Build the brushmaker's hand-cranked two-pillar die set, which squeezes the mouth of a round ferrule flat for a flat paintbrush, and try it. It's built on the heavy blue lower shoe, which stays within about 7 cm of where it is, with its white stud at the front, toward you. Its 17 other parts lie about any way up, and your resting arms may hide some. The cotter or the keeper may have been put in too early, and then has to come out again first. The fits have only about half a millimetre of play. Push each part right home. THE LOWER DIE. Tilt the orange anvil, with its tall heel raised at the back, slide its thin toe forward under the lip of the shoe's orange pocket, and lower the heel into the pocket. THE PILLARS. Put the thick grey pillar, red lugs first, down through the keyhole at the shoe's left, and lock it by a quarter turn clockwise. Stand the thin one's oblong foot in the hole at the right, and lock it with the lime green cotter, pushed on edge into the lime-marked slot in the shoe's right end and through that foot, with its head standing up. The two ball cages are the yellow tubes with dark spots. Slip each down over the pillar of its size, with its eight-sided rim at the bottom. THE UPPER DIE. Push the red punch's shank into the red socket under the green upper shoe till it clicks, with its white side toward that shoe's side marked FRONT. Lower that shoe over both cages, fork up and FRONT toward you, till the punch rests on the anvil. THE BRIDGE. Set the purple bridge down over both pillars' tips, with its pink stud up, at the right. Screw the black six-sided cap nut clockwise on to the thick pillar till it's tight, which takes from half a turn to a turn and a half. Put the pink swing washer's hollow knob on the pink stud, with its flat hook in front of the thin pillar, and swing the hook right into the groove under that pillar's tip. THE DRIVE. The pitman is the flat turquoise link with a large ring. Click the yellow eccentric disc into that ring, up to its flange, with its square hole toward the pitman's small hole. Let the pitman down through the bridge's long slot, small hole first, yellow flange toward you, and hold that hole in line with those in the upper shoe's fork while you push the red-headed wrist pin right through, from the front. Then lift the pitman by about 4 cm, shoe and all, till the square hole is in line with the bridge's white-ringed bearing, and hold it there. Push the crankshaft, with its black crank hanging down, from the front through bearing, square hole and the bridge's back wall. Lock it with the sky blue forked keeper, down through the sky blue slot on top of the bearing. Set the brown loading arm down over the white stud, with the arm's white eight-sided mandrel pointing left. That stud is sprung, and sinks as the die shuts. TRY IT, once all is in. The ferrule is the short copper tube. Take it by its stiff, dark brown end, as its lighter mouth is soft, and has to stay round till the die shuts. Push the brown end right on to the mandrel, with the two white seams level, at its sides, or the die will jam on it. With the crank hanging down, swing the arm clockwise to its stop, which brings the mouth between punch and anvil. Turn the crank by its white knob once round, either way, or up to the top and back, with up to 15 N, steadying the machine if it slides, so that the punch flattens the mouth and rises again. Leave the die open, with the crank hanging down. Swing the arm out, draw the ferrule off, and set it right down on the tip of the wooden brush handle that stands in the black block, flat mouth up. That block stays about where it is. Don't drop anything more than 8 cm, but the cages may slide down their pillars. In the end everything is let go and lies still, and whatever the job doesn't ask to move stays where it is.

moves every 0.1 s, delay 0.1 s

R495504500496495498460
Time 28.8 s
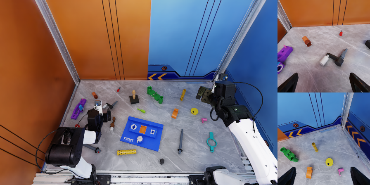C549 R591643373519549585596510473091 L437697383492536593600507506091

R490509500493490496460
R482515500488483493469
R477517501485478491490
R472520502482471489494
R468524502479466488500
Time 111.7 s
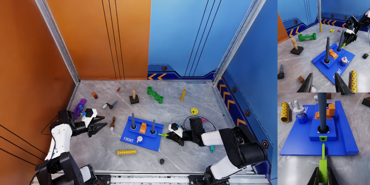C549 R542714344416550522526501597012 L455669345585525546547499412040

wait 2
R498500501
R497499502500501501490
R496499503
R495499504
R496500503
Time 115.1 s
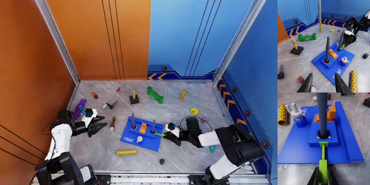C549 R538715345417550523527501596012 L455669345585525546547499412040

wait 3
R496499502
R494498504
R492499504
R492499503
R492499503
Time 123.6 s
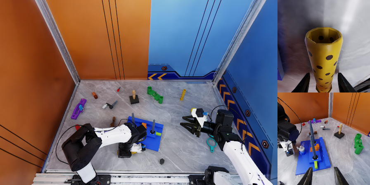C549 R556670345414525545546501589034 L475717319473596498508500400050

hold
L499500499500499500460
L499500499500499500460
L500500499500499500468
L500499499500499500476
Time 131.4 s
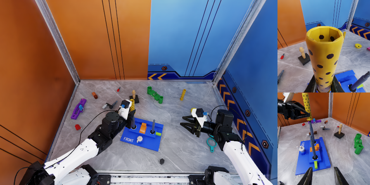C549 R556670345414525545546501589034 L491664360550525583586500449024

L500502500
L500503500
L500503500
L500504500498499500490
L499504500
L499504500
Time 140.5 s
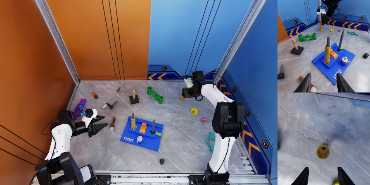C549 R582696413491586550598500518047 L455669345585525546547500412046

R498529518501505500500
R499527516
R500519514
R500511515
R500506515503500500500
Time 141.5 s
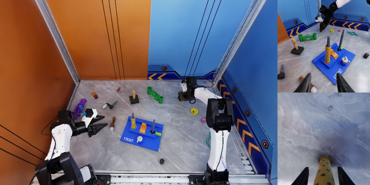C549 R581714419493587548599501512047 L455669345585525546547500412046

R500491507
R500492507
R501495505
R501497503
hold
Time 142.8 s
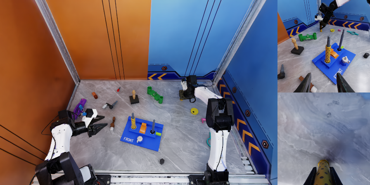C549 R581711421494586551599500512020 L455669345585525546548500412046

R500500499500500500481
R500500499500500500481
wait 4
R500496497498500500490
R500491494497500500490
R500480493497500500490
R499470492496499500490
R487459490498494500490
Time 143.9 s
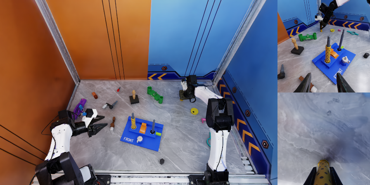C549 R581711420494588548599500512020 L455669345585525546548500412046

R476447490500490500490
R458438482502483500490
R443429476503477501490
R436424468504473502490
R435425463505472502490
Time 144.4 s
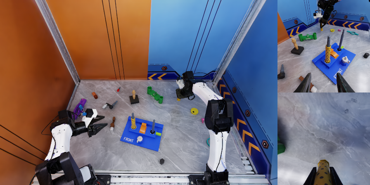C549 R569701414489590541596500527021 L455669345585525546548500412046

R439431455504472502490
R442436450503472502490
R446439446503471502490
R448440443503471502490
R452441438503470503490
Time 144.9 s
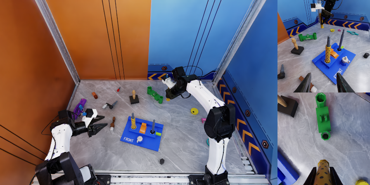C549 R547684399476590536584501555021 L455669345585525546548500412046

R454441434503470504490
R459444430503469504490
R463446427503469504490
R469451429504471505490
R473455431504472505490
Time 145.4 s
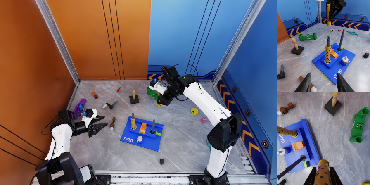C549 R527668373463590524555501583021 L455669345585525546548500412046

R479464439504476506490
R483475444504478506490
R490494460502485505490
R493505474502490504490
R496507486502494504490
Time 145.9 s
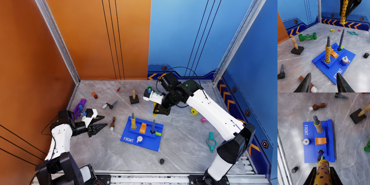C549 R520661353455588515532500595021 L455669345585525546548500412046

R497505492502496504490
R496495495503497505490
R495487496504497506490
R496486495503497505490
R496486495503497505490
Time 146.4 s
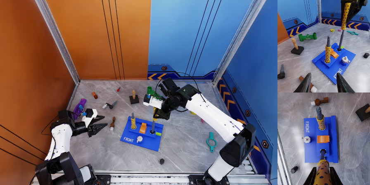C549 R521667351456589513531501595021 L455669345585525546548500412046

R497486494503497504490
R497486494503497504490
R497487494502497504490
R497490496501498503490
R498496499
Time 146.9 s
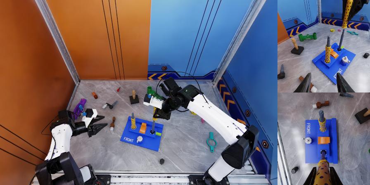C549 R520665350454587514529500596021 L455669345585525546548500412046

R499499500
R499499501
hold
hold
hold
hold
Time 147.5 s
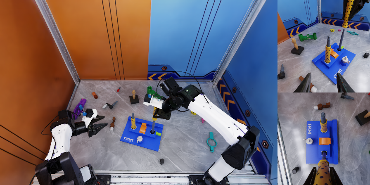C549 R520664350452587514528500596021 L455669345585525546548500412046

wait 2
R500502500
R500502500
R500503501500500500490
R499505501500500501490
R499506501
R499508500
R500508500
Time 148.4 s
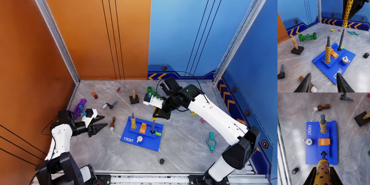C549 R519664350451586514528500596021 L455669345585525546548500412046

R501507499
R501505499
R501505499
R501503499
hold
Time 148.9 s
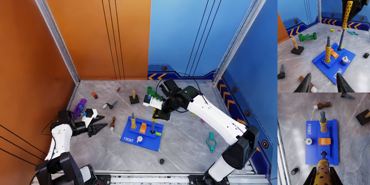C549 R519666350452587513528501596021 L455669345585525546548500412046

hold
hold
R501498499
R501497499
R500496500
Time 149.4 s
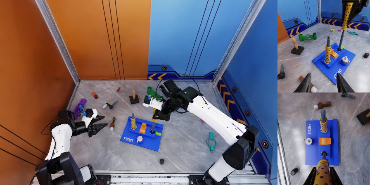C549 R519667350452587513528501596021 L455669345585525546548500412046

hold
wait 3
R501502501
R501503501500501500490
R501504501
R501504500
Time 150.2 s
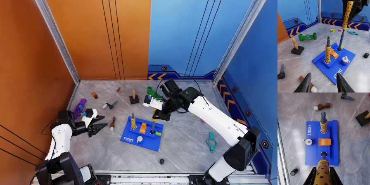C549 R519666350451586514528500596021 L455669345585525546548500412046

R501502500
R500501501
R500501501
R500502501
R501503501
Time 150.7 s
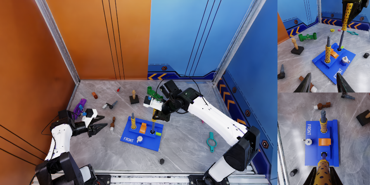C549 R519668350451586514528500596021 L455669345585525546548500412046

R501503501
R501505500
R501507499
R501506499
R501503500
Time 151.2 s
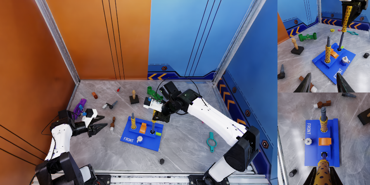C549 R520670350451586514528500596021 L455669345585525546548500412046

hold
R500499502
hold
hold
hold
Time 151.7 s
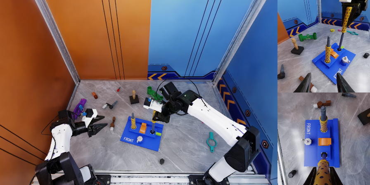C549 R519670350451586514528500596021 L455669345585525546548500412046

hold
R500502501
R499505502
R499506502
R499507502
R499508501
R499508501
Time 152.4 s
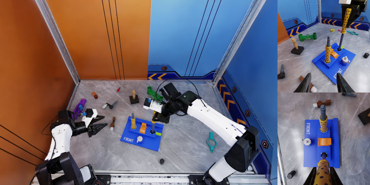C549 R519672350451586514528500596021 L455669345585525546548500412046

R499509501
R499507502
R499506502
R500506502
R500506501
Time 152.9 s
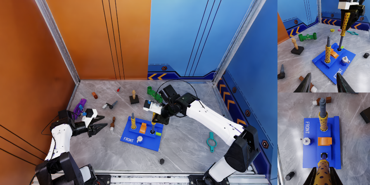C549 R519676350451586514528500596021 L455669345585525546548500412046

R501507500
R500505500
R500502501
R499500502
hold
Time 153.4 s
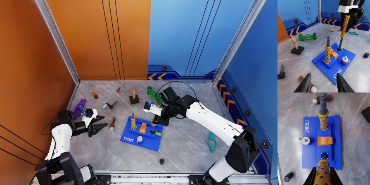C549 R520678350451586514528500596021 L455669345585525546548500412046

hold
hold
hold
R500500500500500500540 L497507500495499505512
R499500500500500500540 L494515501490498510512
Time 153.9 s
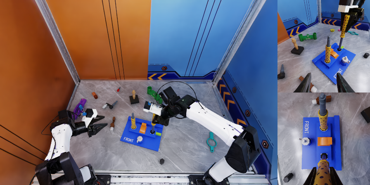C549 R520678350450586515528500596024 L455669345585526546548500412049

R500501499500500500540 L487524501483497518506
R502504497498500498514 L482532501477496523500
R507500494497499497509 L473539500471495529500
R511495491496499497500 L466543497466495534500
R515486491497499497500 L457541495464494538500
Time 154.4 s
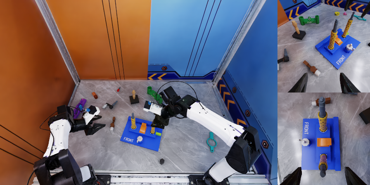C549 R520677350450585515528500596072 L449675348573553542551497414057

R517476491 L450539493463494540500
R518466501503502502500 L444534491463494541500
R518462508506504505500 L441531491463493542500
R522457523513511512500 L438526493464493542500
R524453536519517518500 L437522495465494543500
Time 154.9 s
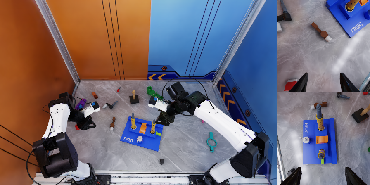C549 R525666351448583521533497594072 L432686351536592517560492420057

R531451542524523523500 L439519501468494541500
R534451544527525526500 L442516505470495540500
R536453542529525527500 L450515508475496536500
R536451541530524528500 L456515510478497532500
R532456543530520527500 L465515509482498527500
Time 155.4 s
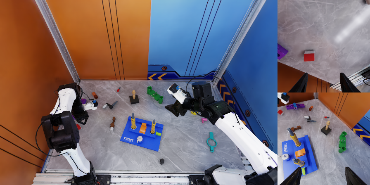C549 R541650363441554560562483577072 L413693358492599487567496426057

R529460547529517526500 L471514510484499523500
R519480556524512521500 L479513506487499518500
R511498561519507518500 L485511504489500514500
R500523564512503513500 L491507498492500509500
R494542563506500509500 L495505496493500506500
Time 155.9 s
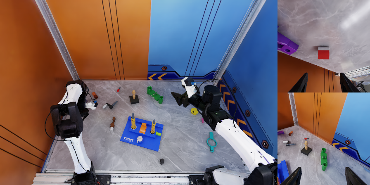C549 R551646382445521581580485558072 L406698365472593475568501427057

R489551555503498506500 L496503494494500504500
R488554550502497505500 L497503494494500503500
R488558542502496504500 L497504494494500503500
R489560537501496504500 L497504493494500503500
R491558530502497504500 L497504493494500503500
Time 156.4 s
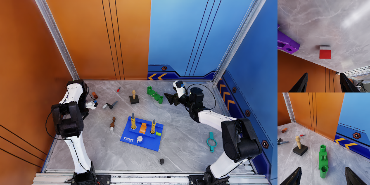C549 R546674401441523577578493562072 L405698365471592474568501427057

R493554526502498503500 L498504494495500502500
R495547520503498503500 L499502496497500502500
R496542516503499502500 L499500498
R498536511502499502500
R500533509
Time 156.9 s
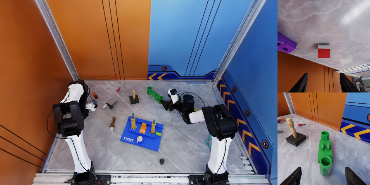C549 R543699407438526574576498565072 L405699364468590470568500427057

R501527507501500501500
R502524505500501500500
R502516505
R502510505
R502508505
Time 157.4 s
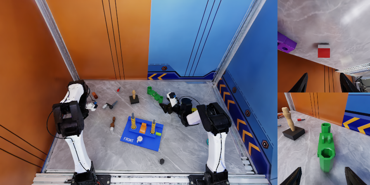C549 R543707407437526573575499566072 L404699364468590470568500427057

R502509505
R503510504
R503510504
R503509503
R503505502
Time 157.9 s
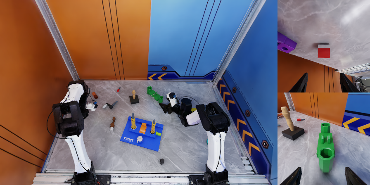C549 R543708408437525573575499566072 L404699364468590470568500427057

R502501502
R501500502
hold
hold
hold
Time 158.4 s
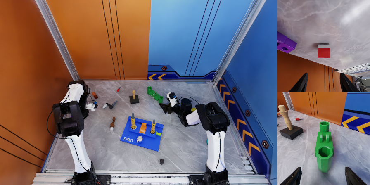C549 R543709409438525574576498565072 L404699364468590470568500427057

hold
hold
R497503504499500500500
R495506509498501501500
R488509516497501501500
R484512521497501501500
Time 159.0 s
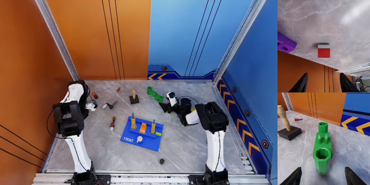C549 R543709410438525574576498565072 L404699364468590470568500427057

R481513519496500500500
R478513515496499500500
R481512511496499499500
R483510510497499499500
R485509508
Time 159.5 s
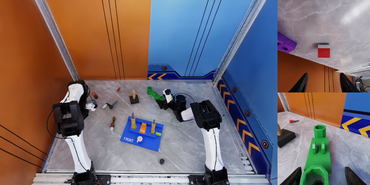C549 R538712420438524575577499564072 L404699364468590470568500427057

R486508506498499500500
R489508502
R492507499
R494506497
R494504497
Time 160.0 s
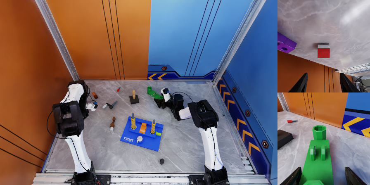C549 R535713422438524575577499564072 L405699364468590470568500427057

R494503497
R494503497
R495503498
R497502498
hold
hold
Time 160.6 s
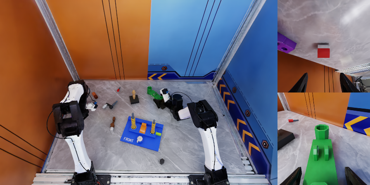C549 R534714422438525574577500564072 L405699364468590470568500427057

hold
hold
hold
R500500500500500500460
R500500500500500500460
R500500500500500500460
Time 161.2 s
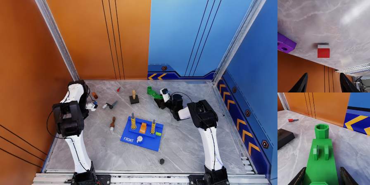C549 R534714422438526574577500564054 L405699364468590470568500427057

R500500500500500500460
R500500500500500500460
R500500500500500500460
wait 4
L501502501503502495500
L502504503506504490500
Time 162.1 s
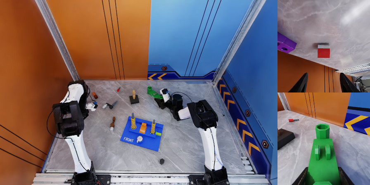C549 R534714422438526574576500564046 L405699364468590470568500427057

L500502502511506484500
L496496502517506480500
L492490501521507480500
L492489502524508481500
L494490502522509485500
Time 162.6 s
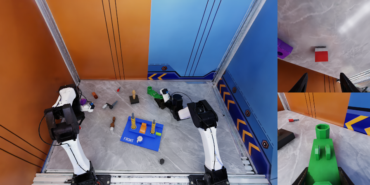C549 R534714422438526574576500565046 L402700360486597482566496425057

L496491503520509488500
L497492504515507492500
L498493502511505495500
L499494504508503497500
L500495504506503499500
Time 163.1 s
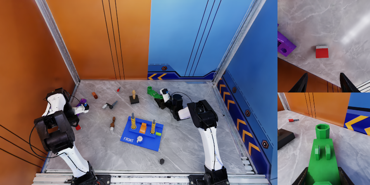C549 R534714422438526574576500564046 L400699358498600499562500422057

L500494505505502499500
L500494504504502500500
L500494504504501500500
L500494504504501500500
L500495503503501500500
